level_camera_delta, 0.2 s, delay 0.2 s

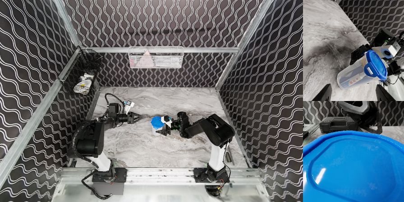R 47 801 415, -98 20 7, 7 1 100, 74. L -77 744 458, 96 20 20, 28 -71 -64, 63. Camera 886, 0 78 63, 100 0 0

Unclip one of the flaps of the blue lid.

R507501509501506499459 L550494501484514490499
